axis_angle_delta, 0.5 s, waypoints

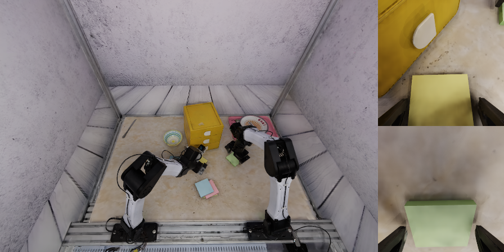R 379 -223 22, -1 0 -100, -82 -57 1, 86. L 355 -2 18, 52 -46 -72, -66 -75 0, 86. Camera -124 61 884, 66 -1 -75, -1 -100 0

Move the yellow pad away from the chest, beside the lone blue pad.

right position: 0.0 0.0 0.0; rotation: 0.21 -0.57 0.79 0.1; gripper: 8.7
left position: -0.1 0.2 1.2; rotation: 0.77 0.64 0.00 0.7; gripper: 5.0
